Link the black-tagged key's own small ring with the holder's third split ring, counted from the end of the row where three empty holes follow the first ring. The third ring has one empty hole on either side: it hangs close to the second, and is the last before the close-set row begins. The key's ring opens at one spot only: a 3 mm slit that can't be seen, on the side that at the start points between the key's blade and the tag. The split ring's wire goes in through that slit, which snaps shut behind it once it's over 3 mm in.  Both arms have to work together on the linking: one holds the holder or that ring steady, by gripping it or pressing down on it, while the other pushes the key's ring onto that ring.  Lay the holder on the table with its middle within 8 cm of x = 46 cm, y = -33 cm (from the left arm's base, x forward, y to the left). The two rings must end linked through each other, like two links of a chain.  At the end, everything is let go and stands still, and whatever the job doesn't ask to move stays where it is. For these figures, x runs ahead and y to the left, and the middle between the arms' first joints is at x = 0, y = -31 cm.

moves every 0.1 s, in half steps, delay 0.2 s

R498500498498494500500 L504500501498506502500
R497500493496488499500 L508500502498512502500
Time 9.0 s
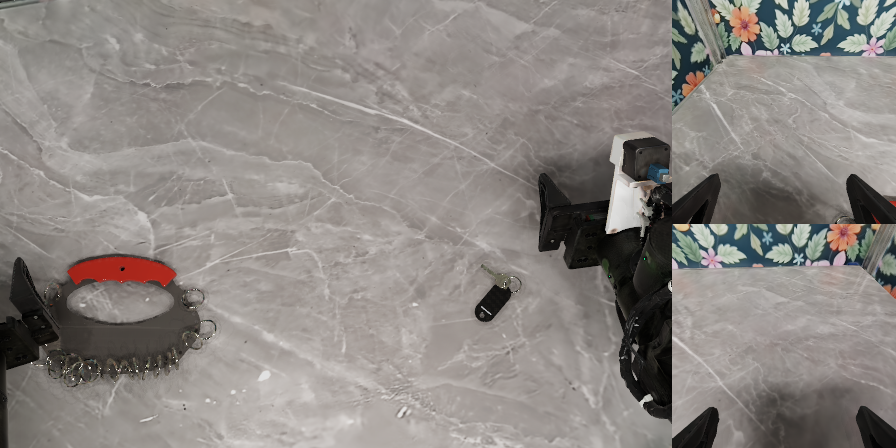C572 R567677324487541590599500514095 L408676296469534589595505531095

R493500486493474496492 L517498506495526503495
R489498482489462494492 L523492509493538507495
R484498476487452493489 L527488509492546509493
R475502473483444493493 L533478517494554511500
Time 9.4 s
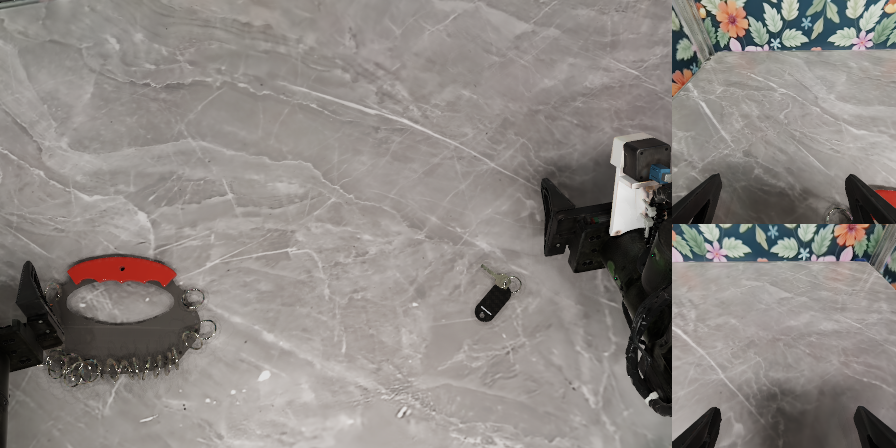C572 R567677323483544588598499519089 L411678296476537590597504524092

R469500473483440493490 L536476522496556511495
R465496472483436493493 L539478520494558511500
R466496469483436494491 L542482515494558511494
R466498465481436494494 L542482513492560511500
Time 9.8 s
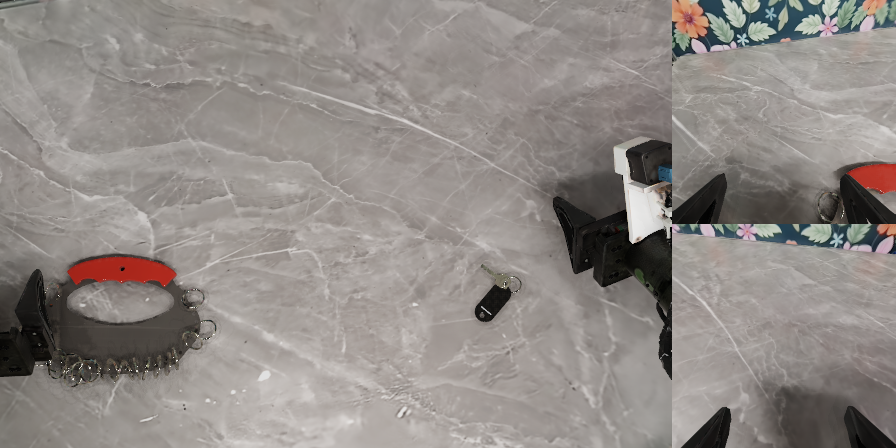C572 R567678320467551579592498540076 L414677297495542591600508502085

R469500461481436494490 L541482510492560511494
R470500457480434496493 L541482508492562511500
R471506453476436495490 L542484506492562511494
R472512447474436497493 L543490500490562510500
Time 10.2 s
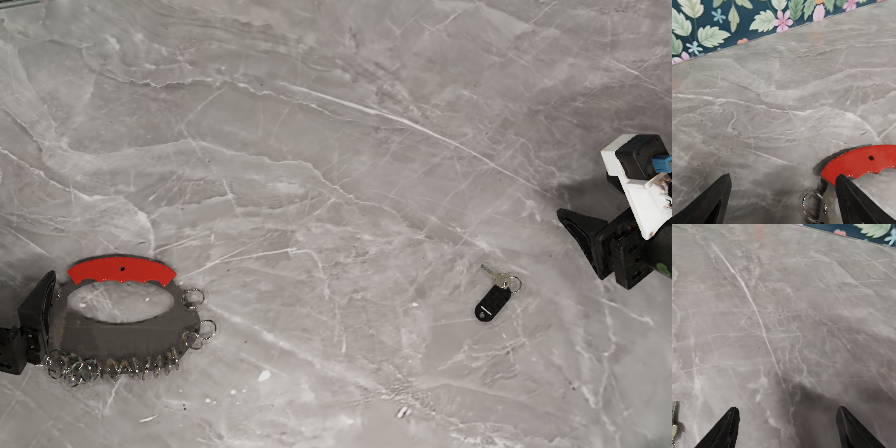C572 R565677317450558564578498563065 L419676299518546587596511475078

R472510445474438497491 L544500497486562507494
R475510444474440499494 L542508492485560505500
R477506440474442499491 L543510490483560505494
R478504438473440501493 L544506486483560505500
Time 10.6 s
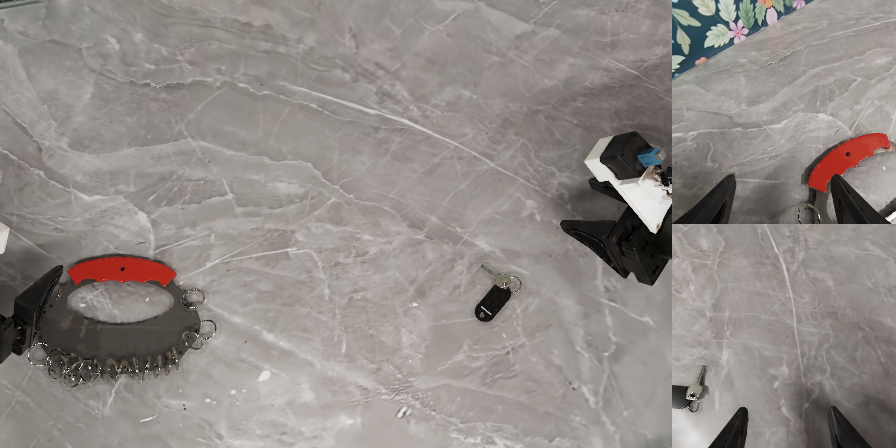C572 R564678315439566545560500580054 L423673302536550579586515451072

R478502436471440500490 L544502486483560503495
R479500434471442500493 L548502483483562503500
R479498433469442502491 L549504477482560500495
R482496429467442500494 L554504474480560500500
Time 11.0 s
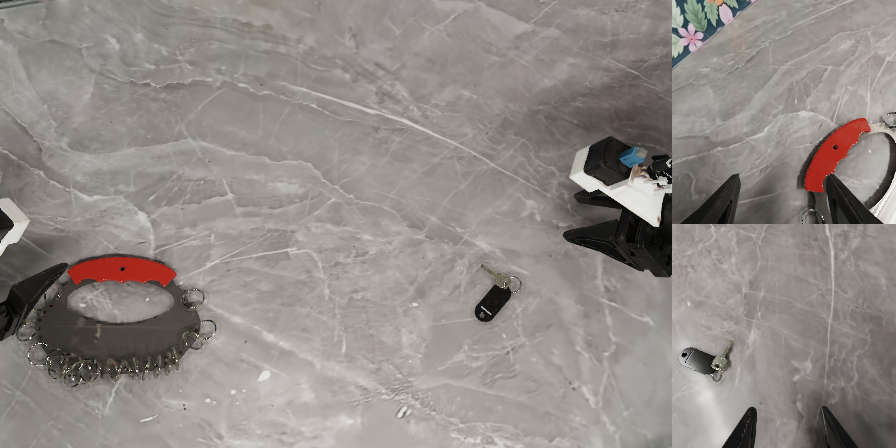C572 R562679312434572520533505594041 L426674304553558562567516427065

R477504430469448500493 L555500472480560498494
R478510428470454498495 L553496472480560498495
R477518434472468498500 L547496469480552496494
R480518447476480499500 L542496464481542494500
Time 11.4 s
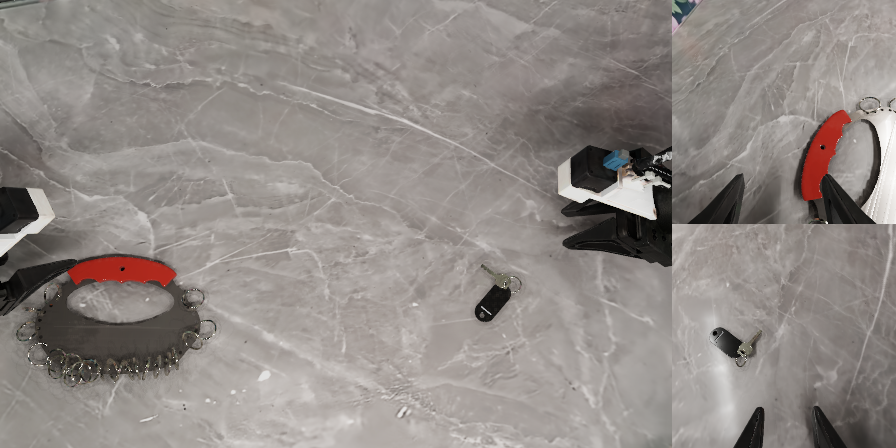C572 R560680308433574497508511599031 L431674306564565541543514411058

R482516458482490500500 L534498462481532494500
R485514462482494500500 L527496467483526494500
R485518462482496500500 L522496472484522497500
R489514465482498500500 L517496475486516497500
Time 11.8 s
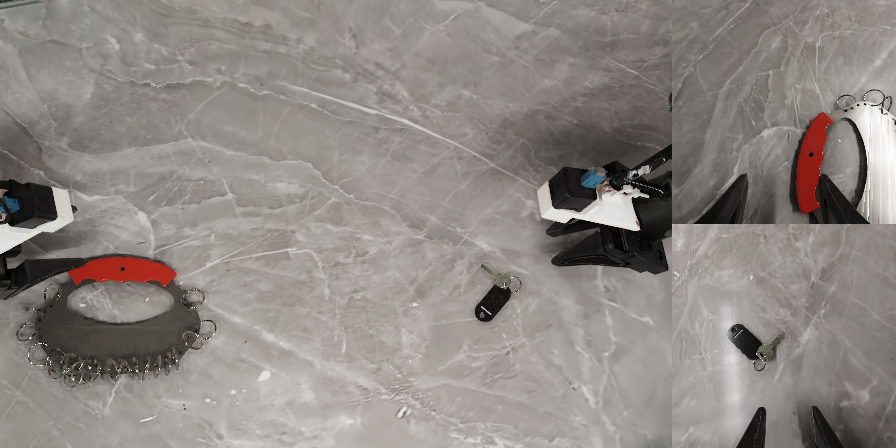C572 R558683305435575488498514599030 L434674306570567527526511404054

R489516463482498500500 L517498477486514497500
R489518465479500502500 L517498479486514497500
R487520465479500502500 L516498481486514497500
R489516465479502502500 L514498480487510495500
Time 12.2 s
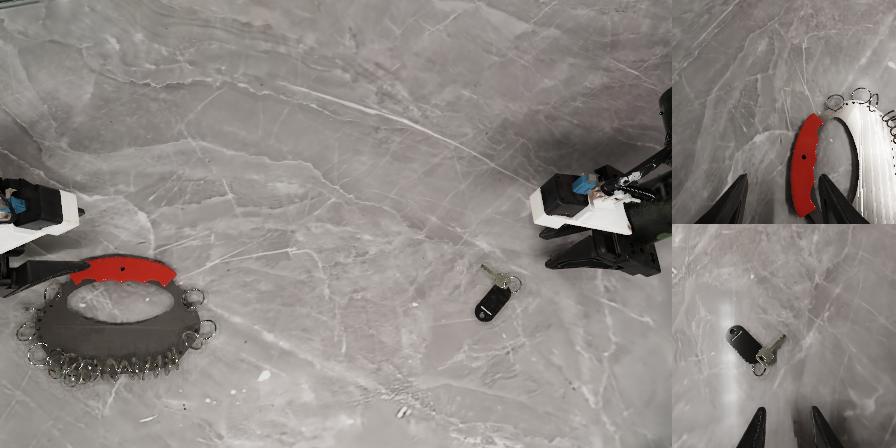C572 R556684304435575488496513599030 L436674305571568519518510402054

R491510465479502502500 L513498478487508495500
R493506466479502502500 L510498480487504495500
R494504468479502502500 L510498482487504495500
R495502466479500502500 L509496484489502496500
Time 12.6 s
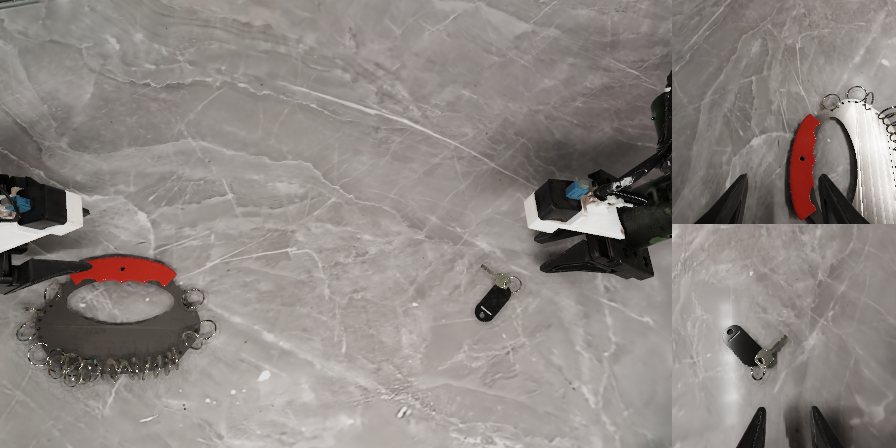C572 R556686304436575487496513599030 L437674305571569515513509401054

R493502466479500502500 L509498486489502496500
R495502466479500502500 L507498487491502496500
R496500471484502501500 L504498491495500497500
R496498479487502502500 L503498495
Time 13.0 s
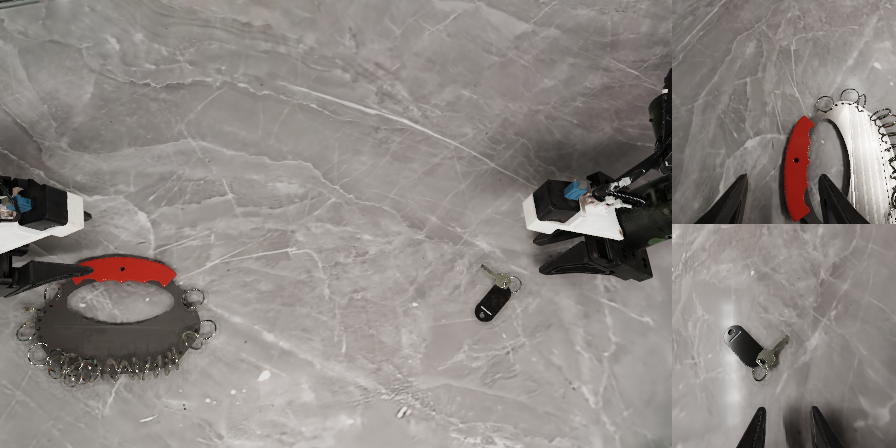C572 R556687303436575486496515599030 L437674304572568513512506401054

R496496487494502501500
R496494497
R498496502
R500496502
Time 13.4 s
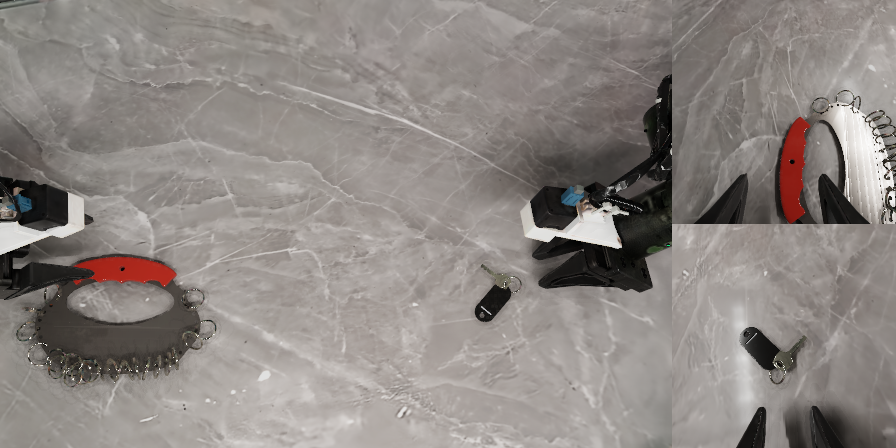C572 R555687300436574481497522598030 L438674303572568511511503401054

R499496504
R499496504
R500496502
R500496502 L500496502
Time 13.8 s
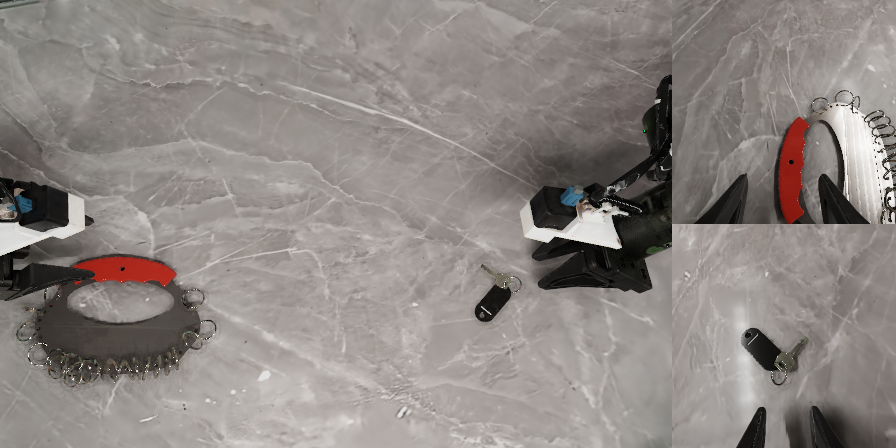C572 R555687299436574481497523597030 L438674303573568510511503401054

R500496502 L500496502
R501496504 L500496502
R501498504 L499496504
R501498504 L499494504
R499498504 L499494504
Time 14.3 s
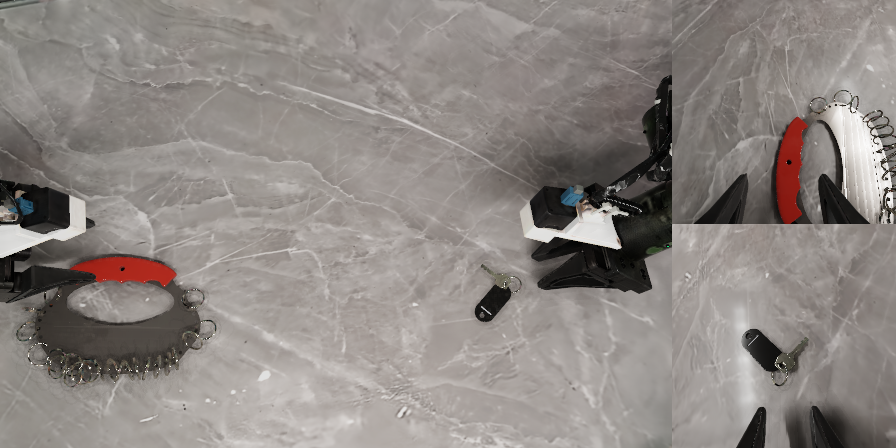C572 R555687299435574481497523597030 L438674303573568510511502401054

R499498504 L499494504
R502498502 L500494502
L500494502
L500494502
L500494502
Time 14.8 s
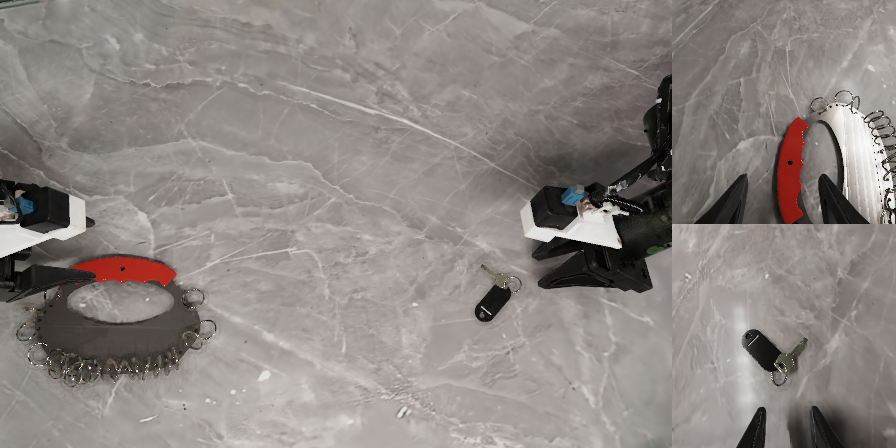C572 R555687299435574481497522597030 L438674303573568510512503401054

L500496502
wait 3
R495502497
R491502496
R483504493500502500500
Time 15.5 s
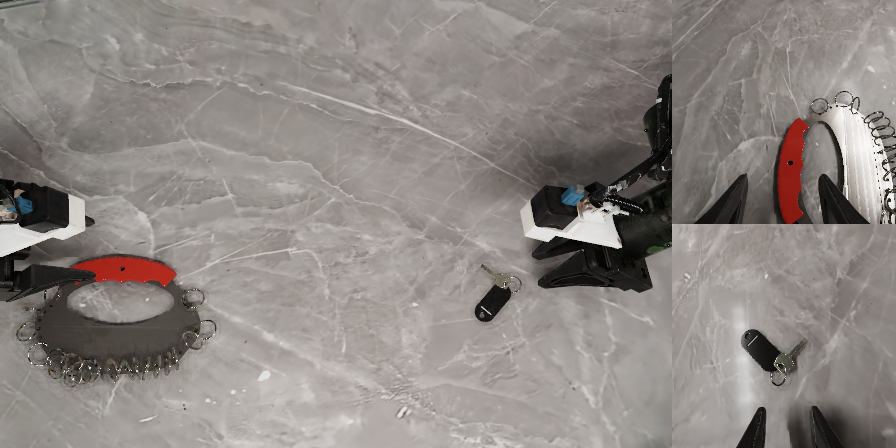C572 R555687300435574481497522598030 L438674303573568511512503401054

R477504491500504502500
R479504492
R484506499
R485508503
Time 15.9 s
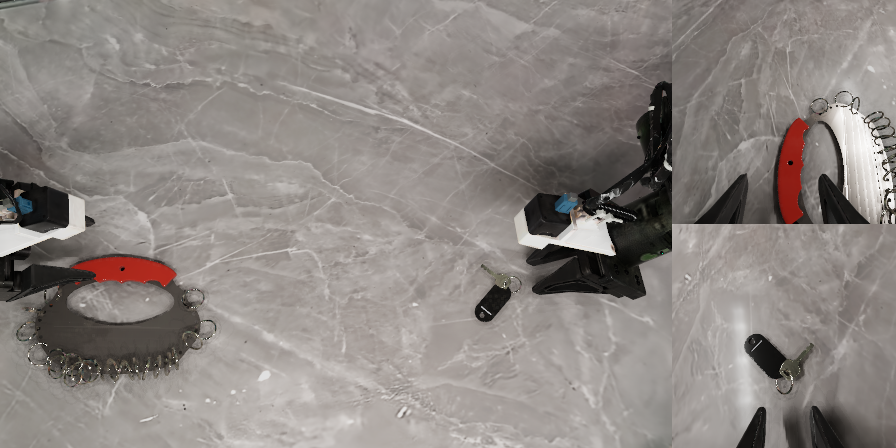C572 R553687298435574482497522598030 L438674303573568511512503401054

R485510501
R486510499
R486510499498502500492
R486510499498502500492
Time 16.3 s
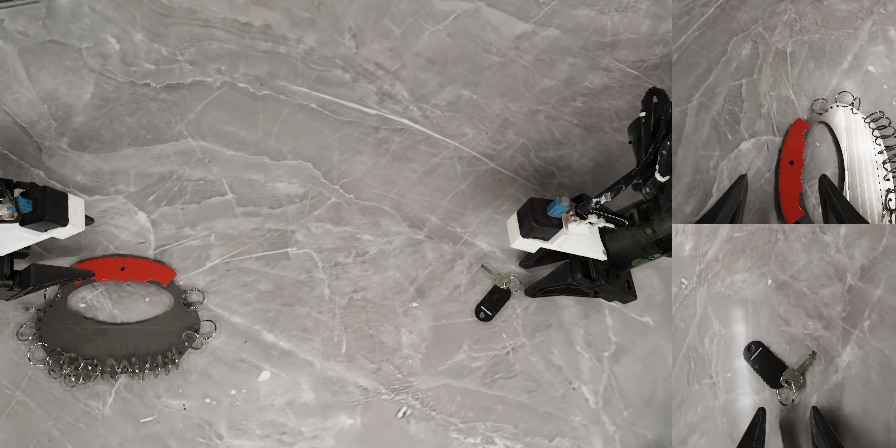C572 R552688297435574483498521598030 L438674303573568511512503401054

R488510500498502500492
R490508498
R492506500
R494504501
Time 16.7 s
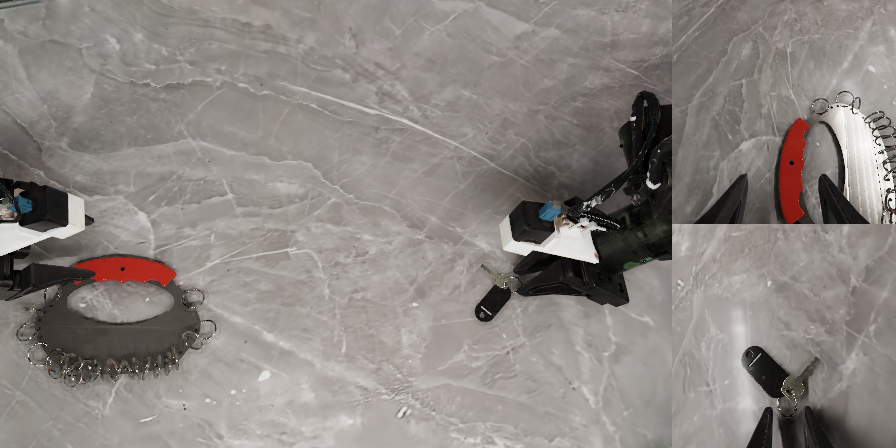C572 R550690297435574483498522598021 L438674303573568511512503401054

R494502501
R496502499
R496502499
R496502499
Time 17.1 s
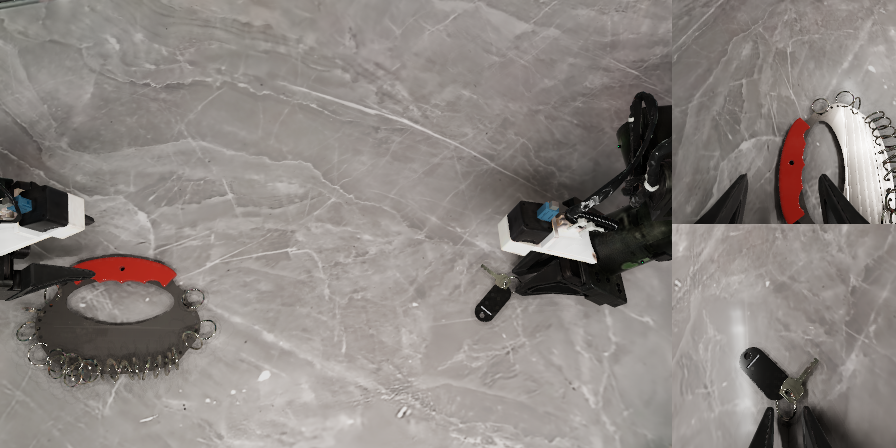C572 R550690297435574483499521598019 L438674303573568511512503401054

R496502499
hold
hold
hold
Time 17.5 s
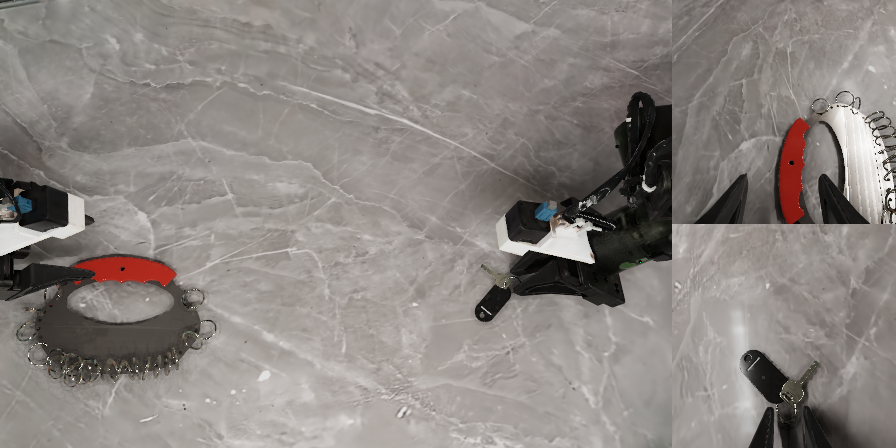C572 R549690297435574483499522598019 L438674303573568511512503401054

hold
R500504498500500500493
R498506498500500500493
R499506496500500500492
R499506496500500500495
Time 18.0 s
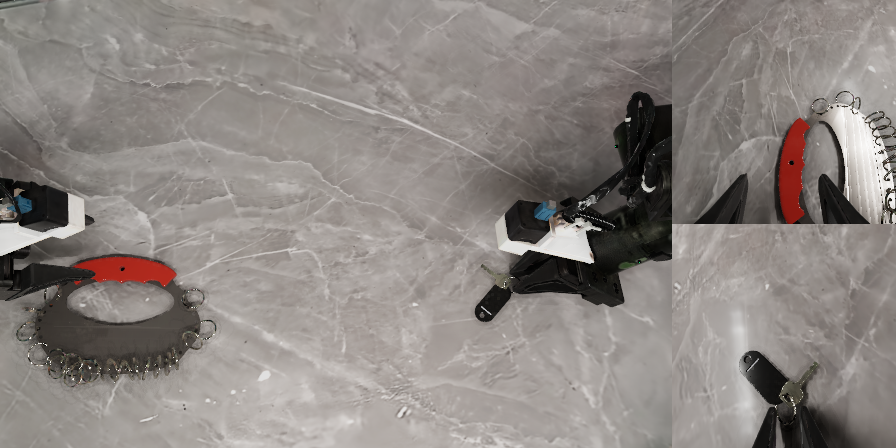C572 R549690297435574483499522598014 L438674303573568511512503401054

R501504496500500500490
R503506496500498498493
R507508495501498494500
R507508495501498494500
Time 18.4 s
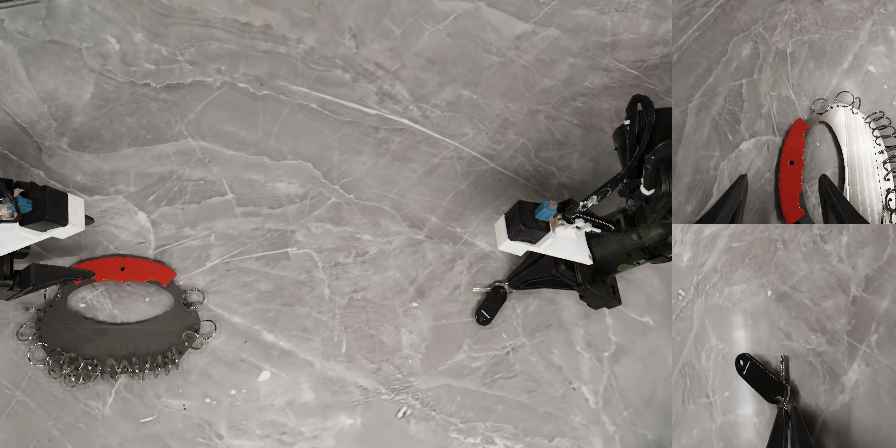C572 R548690297432572483499522598003 L438674303573568511512503401054

R507504495501498494500
R507502497501498494497
R507490497505498495497
R506478499507498495497
R505462505519496498497
R502448511530494502498
R502442513538494504498
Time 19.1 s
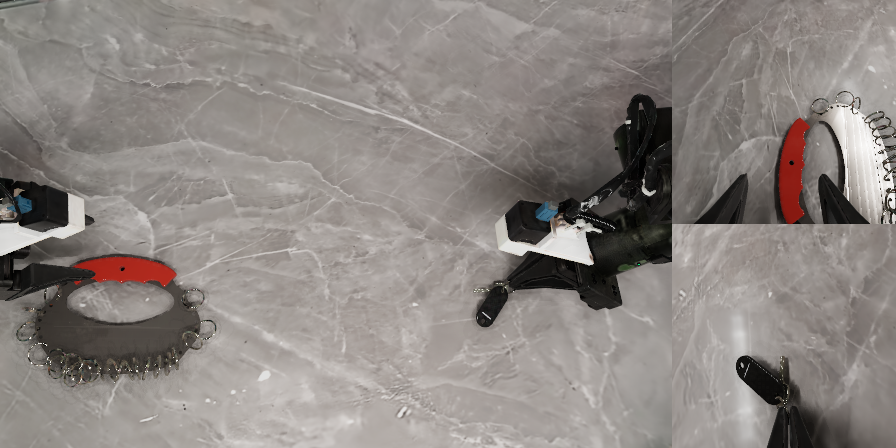C572 R548688297432572484499521598003 L438674303573568511512503401054

R499440516544492507498
R496446528549492510498 L496500501498506502500
R492452537555492513498 L489498504498512502500
R489464545556492513498 L480502508495524503494
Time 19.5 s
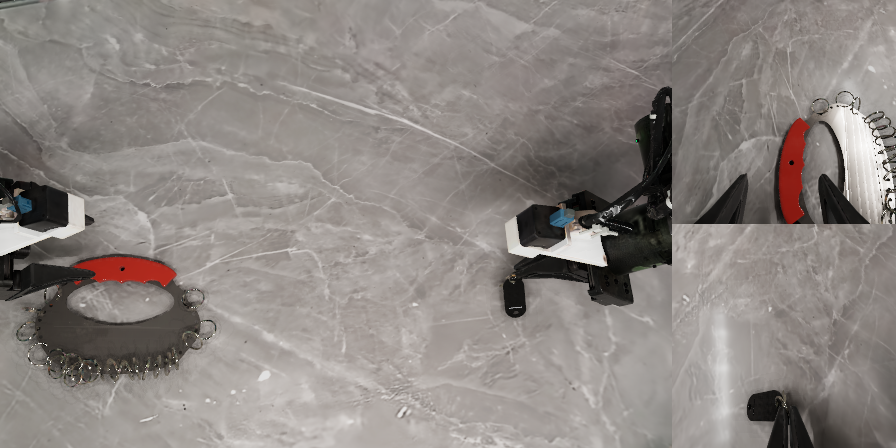C572 R548680298431573495497504600003 L438673303573568511512503401054

R485472552556492515498 L475522501489534506494
R483474562560492516498 L496548481481532504500
R482472568564492517498 L515560458475526503500
R482468570566492515498 L526554450477518502500
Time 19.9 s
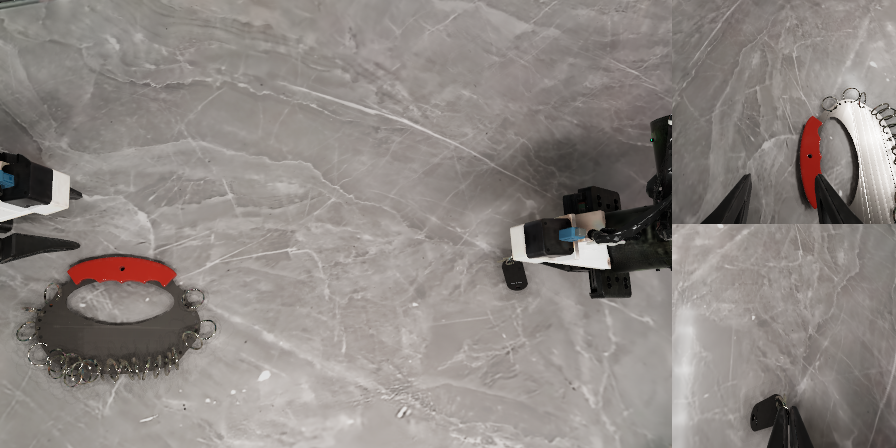C572 R547678301428569507494484599003 L436668308572568509503510401048

R481462574568492516498 L529550457483512503500
R481460574568492516498 L519546465485508503500
R482460568564492515498 L506534479491504504500
R485466556553492513498 L495520493497502505500
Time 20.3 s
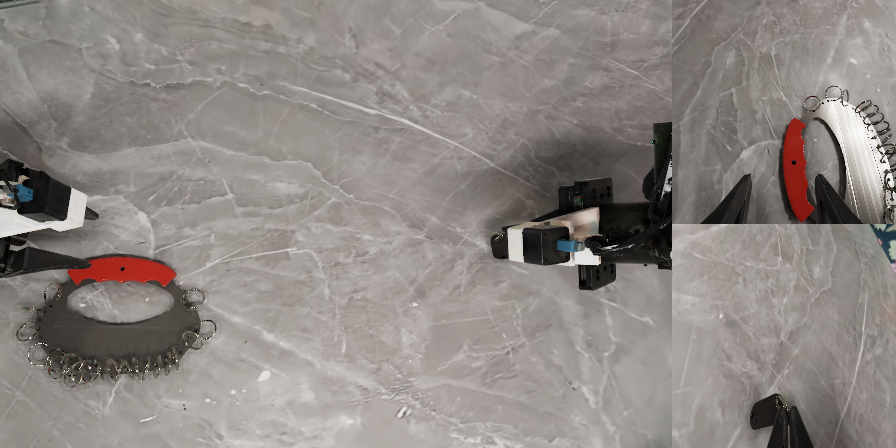C572 R544678309423560521493459591003 L439673304573568497494502400048

R488470549545492511498 L496518491497502505500
R489474543541494508498 L496518491495502505500
R490476539539494508498 L496518489495502505500
R491476537537496508498 L496516491495502503500
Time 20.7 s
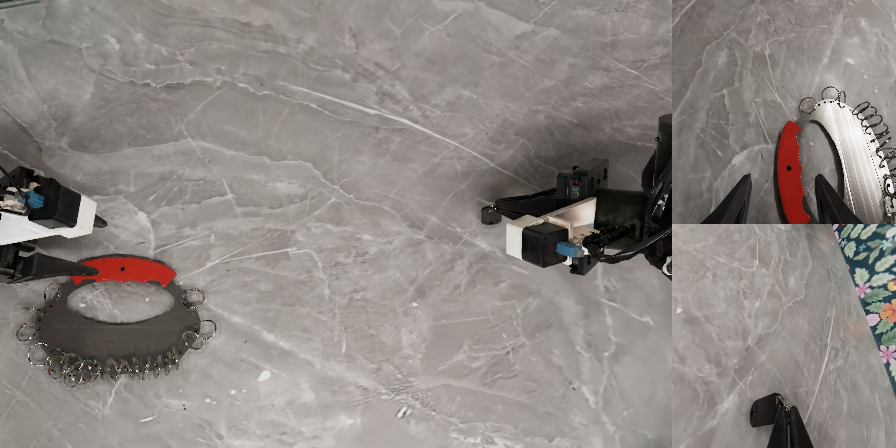C572 R543676314420552530494443582003 L440674303573568496493501400048

R491476535533496507498 L497512493
R492476531531496506498 L498508498
R492476531529496506498 L500506498
R493480525524496505498 L500506498
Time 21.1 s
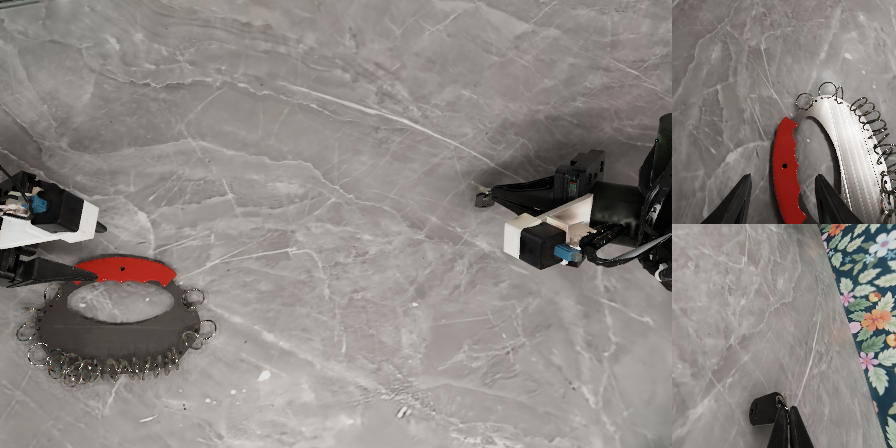C572 R542675318418545535494432573003 L439676302572570494492499400048

R496480520520498504498 L500506498
R497482516516498503498 L500504498
R497482514514498503498 L500504498
R498486512512500502498 L500504498
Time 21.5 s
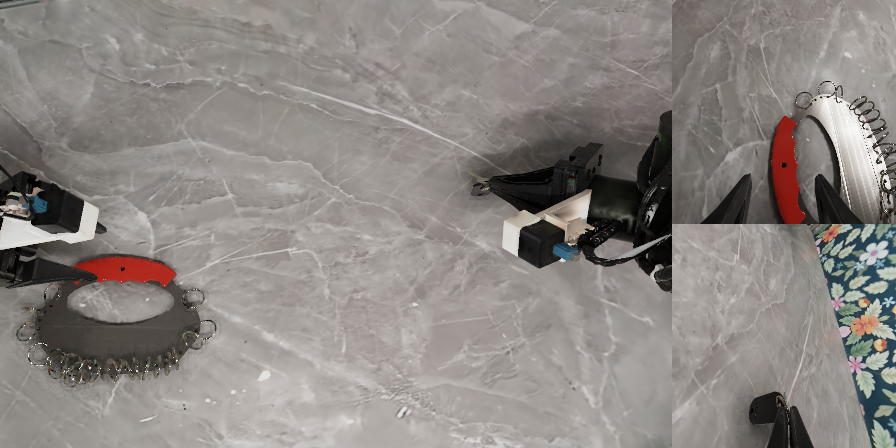C572 R541675320417541536494428569003 L439676302571570494492499400048

R498486512510500502498 L502504498
R500490510508500502498 L502504498
R499492506
R499496504
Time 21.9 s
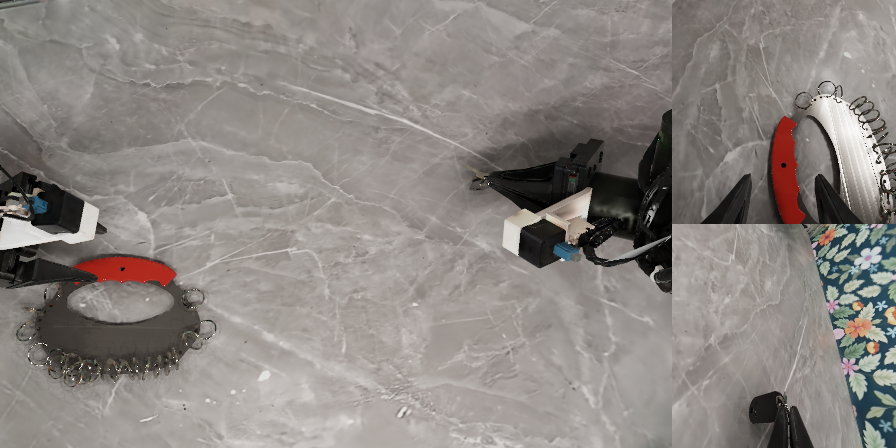C572 R541673321416539538495425566003 L439676302571570494492499400048

R501496504
hold
hold
hold
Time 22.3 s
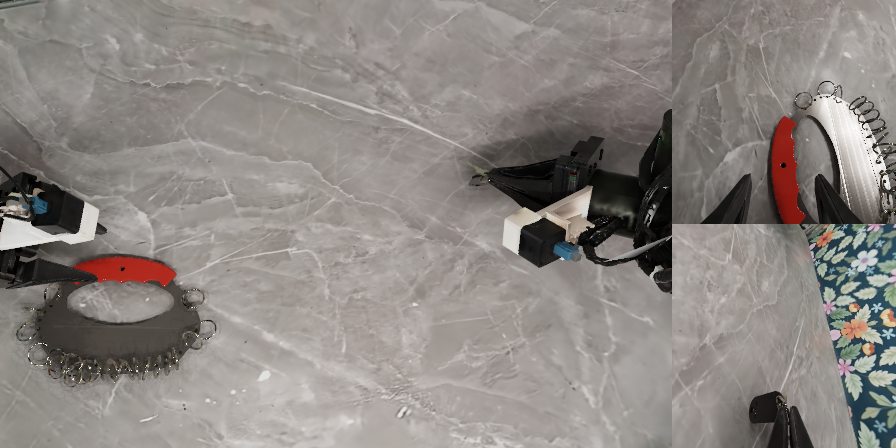C572 R541673321416538538495424565003 L439676302571570494492499400048

hold
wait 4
L508508500
L515516499
L527528499
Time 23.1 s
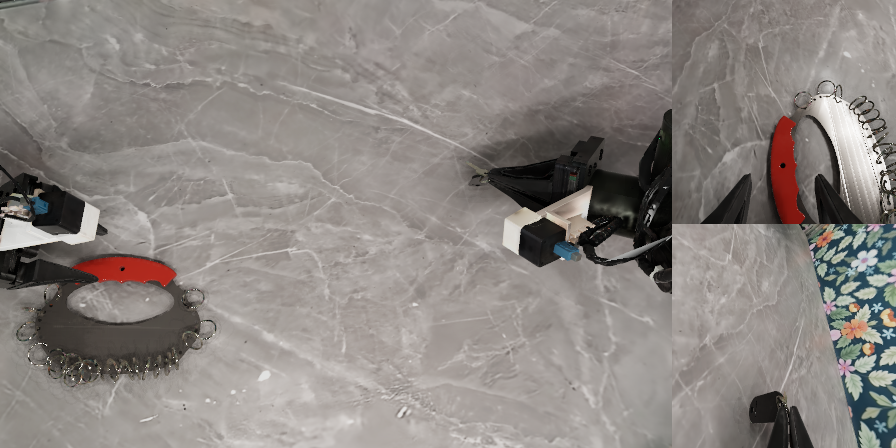C572 R541673321416538538495424565003 L439677302572570493492499400048

L536532505
L529520510
L524516515508496502500
L519512518508494502500
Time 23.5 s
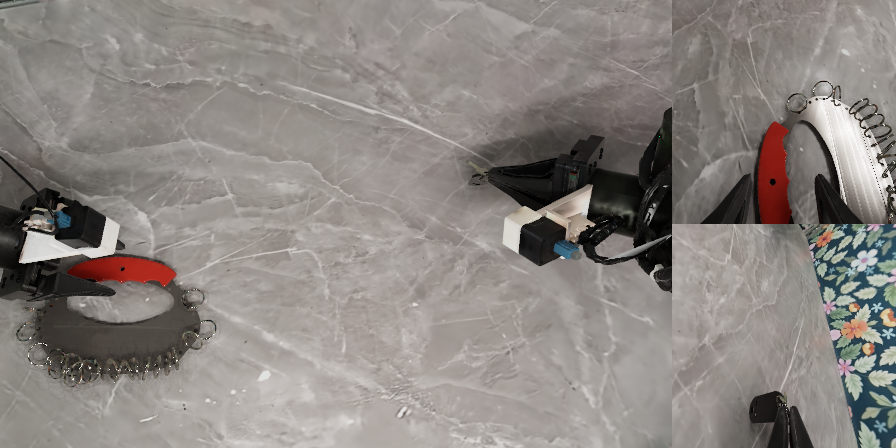C572 R540672321416538538495424565003 L443682299572569491491496401048

L518510514508494500500
L513504517508496500500
L509502518508496500500
L505496517508496500500
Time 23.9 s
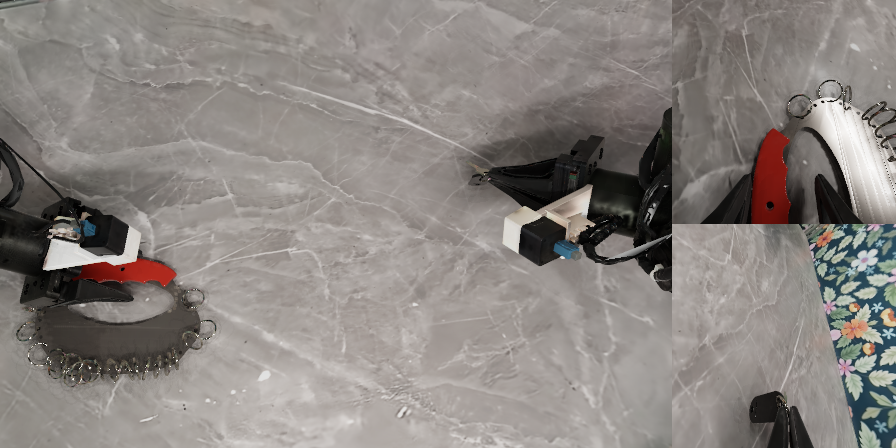C572 R540673321416538538495424565003 L446687299571570490491495401048

L504500513507496497500
L504504511505498497500
L504502511
L504504511
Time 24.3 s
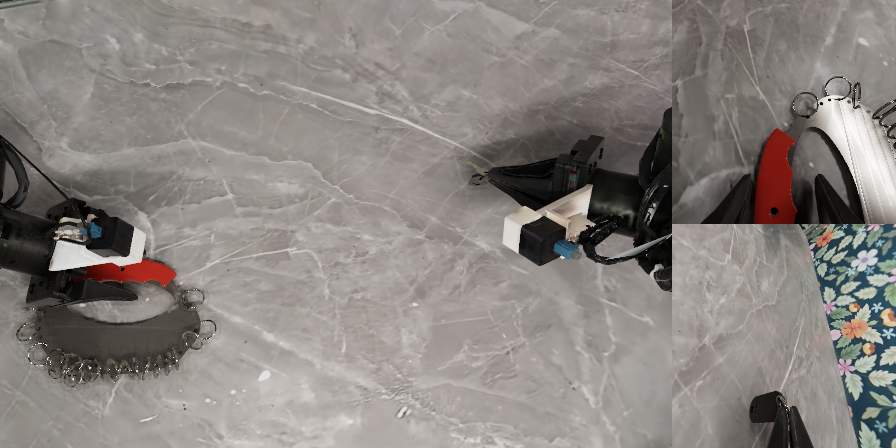C572 R540672321416538538495424565003 L446689300570570492492497400048

L504506509
L504504509503498496460
L505500507503498496460
L505498507502498498471
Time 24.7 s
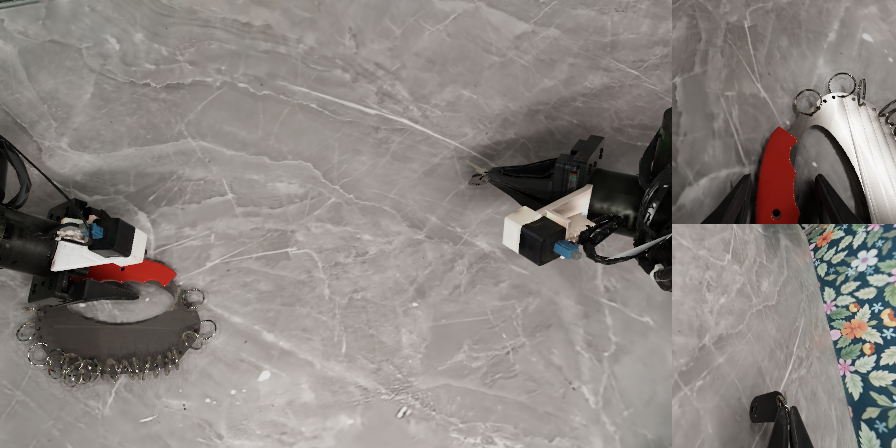C572 R540672321416538538495424565003 L446690300570571492491498400048

L505498507502498498471
L505498507502498498471
L505498507
L505498507
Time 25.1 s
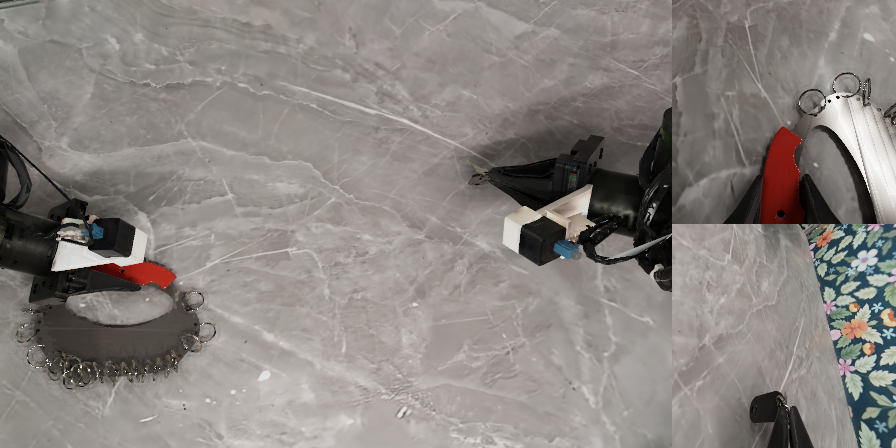C572 R540672321416538538495424565002 L446690300571570493492498400029

L505498505
L503498505
L504498503
L502498502
L502494502
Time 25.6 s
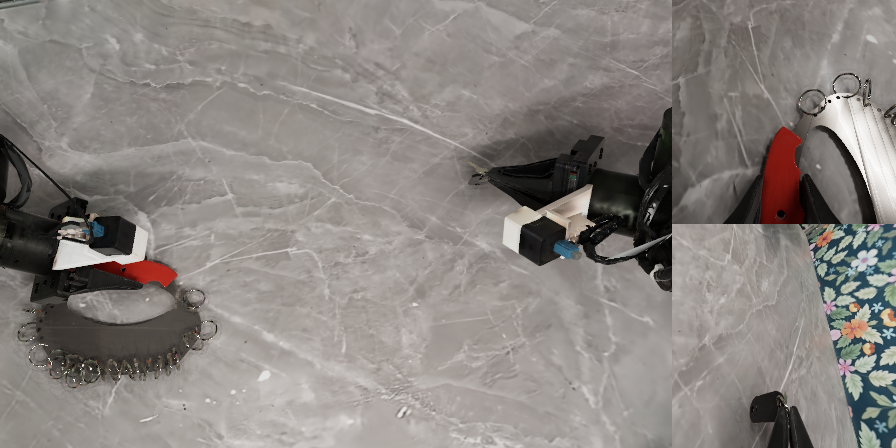C572 R540672321416538538495424565002 L447690301571570493493498400029

L500490502
L504480503
L505468503
L515452507502498500490
L524438511
L539426518501490506490
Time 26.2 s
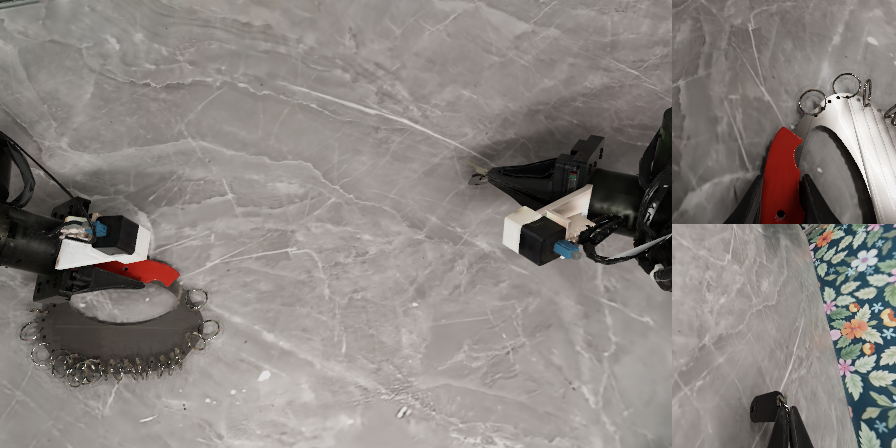C572 R540672321416538538495424565002 L448690301571570493492498400029

L550414526500484510490
L562414535498472518490
L568426538495464525490
L545448531495466524490
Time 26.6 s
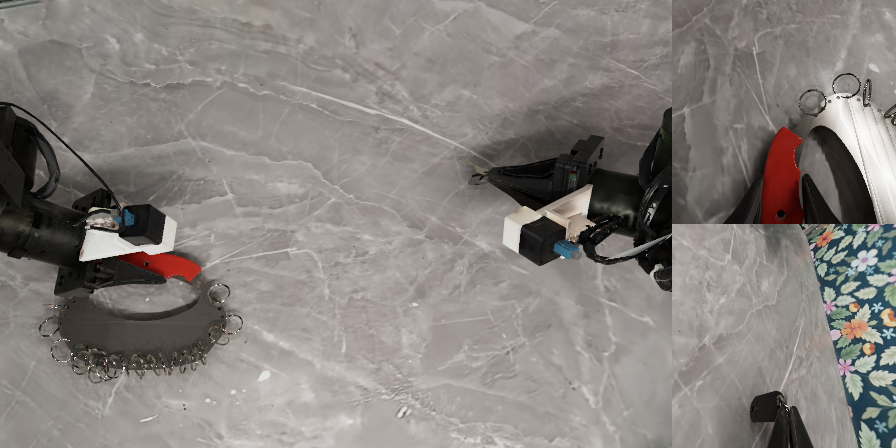C572 R540672321416538538495424565002 L455686302570571493494495400029

L543462531493462527490
L542468535490458529490
L551464541491452533490
L560452547495452536490
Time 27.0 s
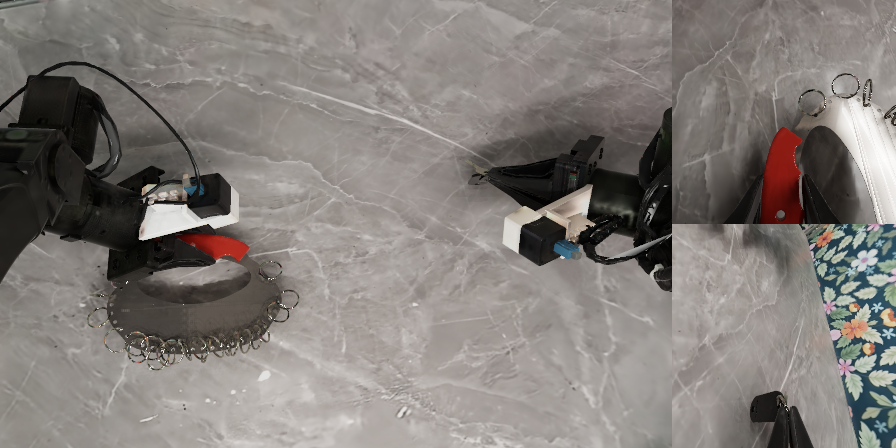C572 R540672321416538538495424565002 L467680305565576496504492400029

L543444549502460529490
L539438559505458527490
L540446557502454531490
R493504496 L544454554497450534490
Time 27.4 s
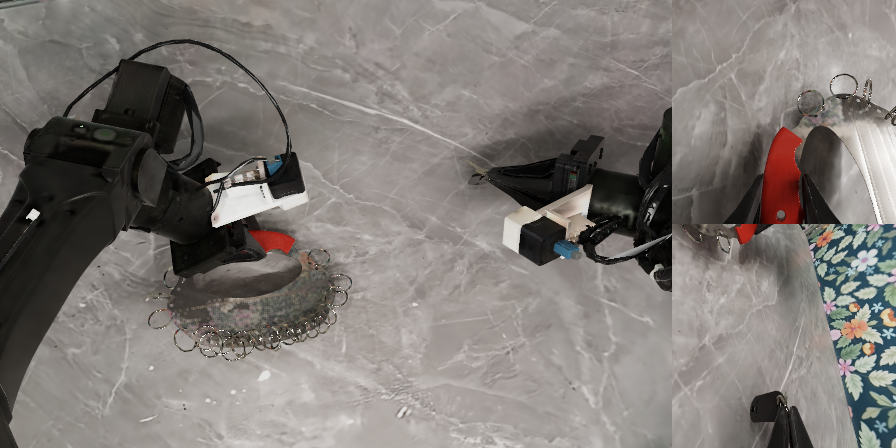C572 R540672321416538538495424565002 L481680307552586498523484404029

R487508493 L548470544493454533490
R485510493 L533486529490460529490
R478514487 L513490525493464527490
R478518485 L503484523495466525490
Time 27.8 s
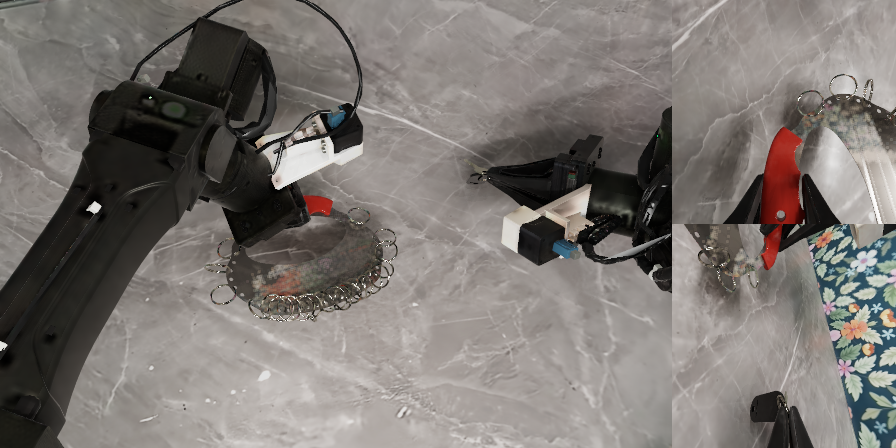C572 R540672322416538538495424565002 L491674314542590506539488409029

R479522483 L498476528500470522490
R484522487499506496498 L499474526502474519490
R490520490499506496498 L496478518501480515490
R492516490501506496498 L495482515501484515490
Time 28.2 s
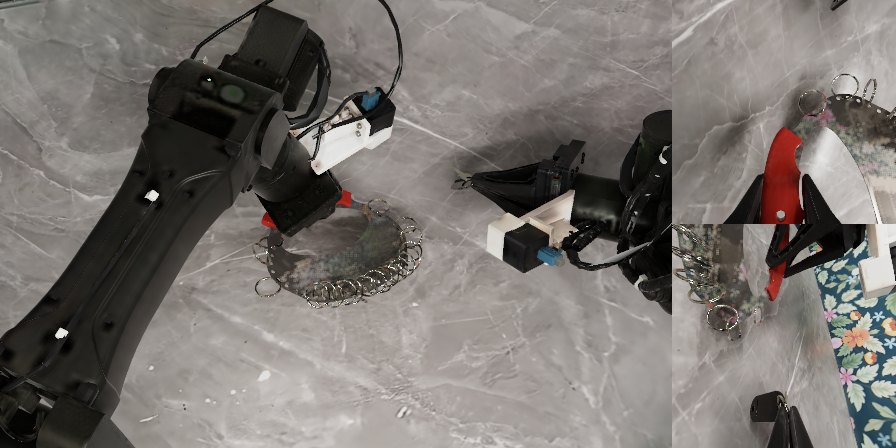C572 R536673320414537536494424565002 L497674316532595505552487416029

R492516490501506496498 L493482517504486513490
R488516487498506498498 L492482519505488513490
R490514490498506498498 L491480516506490511490
R492514490498506498498 L489480516506492509490
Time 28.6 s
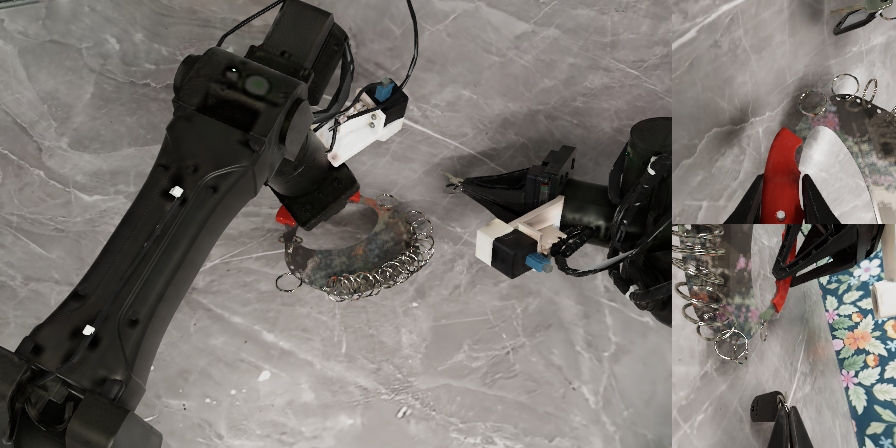C572 R534673319415537537494424564002 L499674317528596504557487419029

R494514491499506496498 L487480516507492507490
R498514491499504496498 L485482515509494508490
R499514494 L484482517509494506490
R503512495 L486480520511496506490
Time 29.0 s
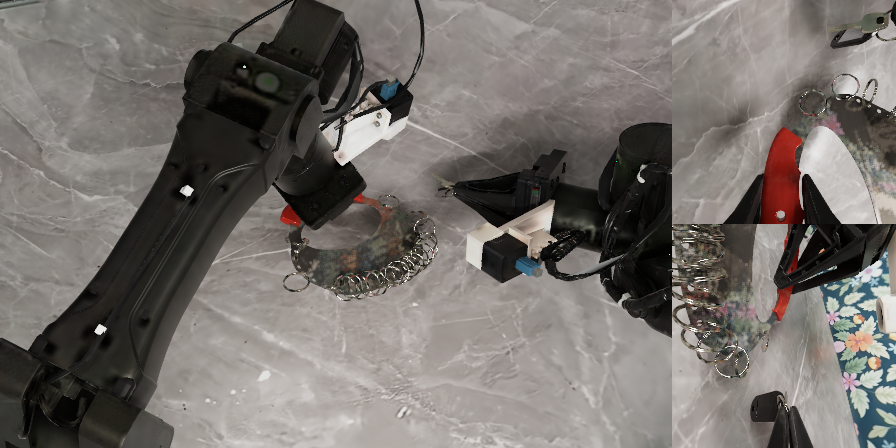C572 R531674318415537536495424565002 L500674316526596503559487420029

R503512495 L488480518509496504490
R503512495 L491484514508498502490
R503512495 L493494507
R503510495 L496498501
